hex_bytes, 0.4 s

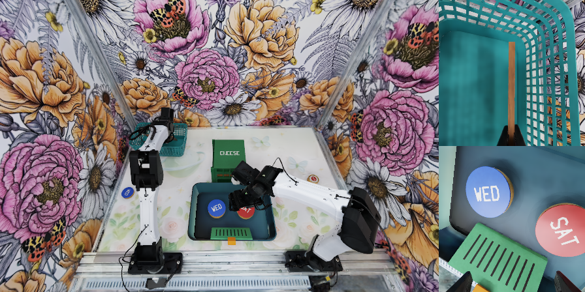R 68 754 312, -33 94 -1, 89 32 32, 74. L -338 775 723, -48 74 47, 5 -51 86, 5. Camera 886, -1 77 64, 100 2 0

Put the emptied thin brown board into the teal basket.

8949C96BFAD8871A3B96D7FE800801800800800FFF
